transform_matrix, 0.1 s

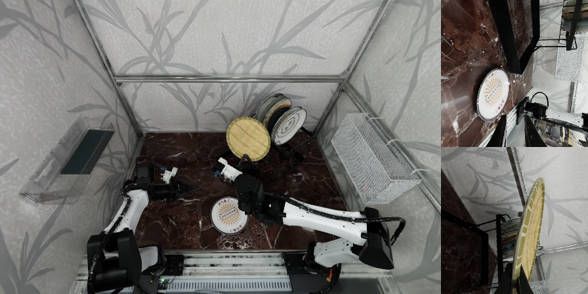R 290 -36 345, 100 -6 -6, 4 -30 95, 5. L 254 189 168, 29 -86 -42, 5 -43 90, 18. Camera -115 58 897, 64 0 -77, -1 -100 0
right matrix: 0.079 0.040 0.996 0.290 0.951 -0.304 -0.064 -0.036 0.300 0.952 -0.062 0.345; gripper: 0.005
left matrix: 0.956 0.047 0.290 0.254 0.282 -0.427 -0.859 0.189 0.084 0.903 -0.421 0.168; gripper: 0.018

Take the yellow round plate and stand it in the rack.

right matrix: 0.272 -0.143 0.951 0.293 0.785 -0.538 -0.306 -0.115 0.556 0.831 -0.034 0.393; gripper: 0.000
left matrix: 0.992 0.008 0.126 0.209 0.118 -0.416 -0.902 0.158 0.046 0.909 -0.414 0.110
